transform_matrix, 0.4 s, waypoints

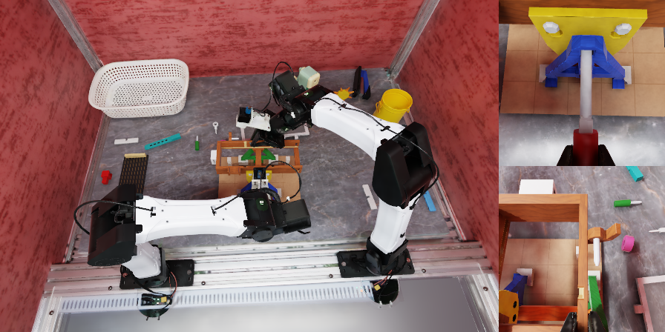R 329 14 150, 3 65 -76, 100 -4 0, 7. L 138 10 113, 55 -2 -84, -3 -100 0, 18. Camera -133 34 831, 49 0 -87, -5 -100 -2
right matrix: 0.031 0.999 0.032 0.329 0.759 -0.045 0.649 0.014 0.650 0.004 -0.760 0.150; gripper: 0.007
left matrix: 0.837 -0.034 0.547 0.138 -0.027 -0.999 -0.021 0.010 0.547 0.003 -0.837 0.113; gripper: 0.018

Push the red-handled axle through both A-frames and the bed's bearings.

right matrix: 0.034 0.999 0.029 0.327 0.759 -0.044 0.650 0.014 0.650 0.000 -0.760 0.149; gripper: 0.000
left matrix: 0.846 -0.032 0.532 0.134 -0.020 -0.999 -0.029 0.009 0.533 0.014 -0.846 0.116; gripper: 0.000
